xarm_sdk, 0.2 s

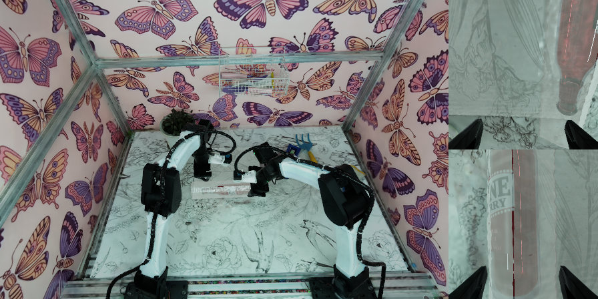R 377 -32 38, 13 45 -88, 99 0 14, 74. L 431 148 84, 3 -9 -100, -100 1 -3, 86. Camera -121 65 889, 64 0 -77, -2 -100 -2
right.set_servo_cartesian([376.8, -32.4, 37.6, 170.8, -26.5, 94.0])
right.set_gripper_position(694)
left.set_servo_cartesian([430.9, 148.2, 84.4, -178.4, -5.4, -90.5])
left.set_gripper_position(808)

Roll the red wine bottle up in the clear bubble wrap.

right.set_servo_cartesian([368.5, -30.4, 26.0, 172.9, -26.6, 93.1])
right.set_gripper_position(654)
left.set_servo_cartesian([430.3, 156.3, 94.0, -175.9, -14.0, -92.3])
left.set_gripper_position(805)
